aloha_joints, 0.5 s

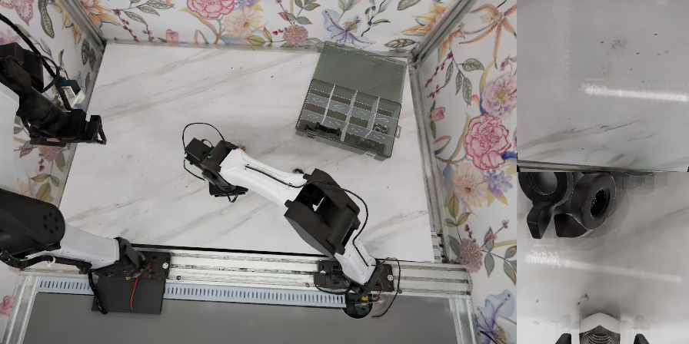R joints 59 126 96 -60 0 49, 221 53 24, -1 0 -100, 16 -99 0, 38. L joints 19 98 96 -89 0 14, 280 403 198, -1 0 -100, 10 -100 0, 95. Camera 30 -35 792, 31 1 -95, 5 -100 0
[0.339, 1.707, 1.684, -1.560, -0.001, 0.241, 1.00, 1.022, 2.195, 1.681, -1.041, 0.001, 0.847, 0.41]

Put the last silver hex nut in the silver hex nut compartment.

[0.339, 1.707, 1.684, -1.560, -0.001, 0.241, 1.00, 1.025, 2.218, 1.687, -1.033, 0.007, 0.850, 0.42]
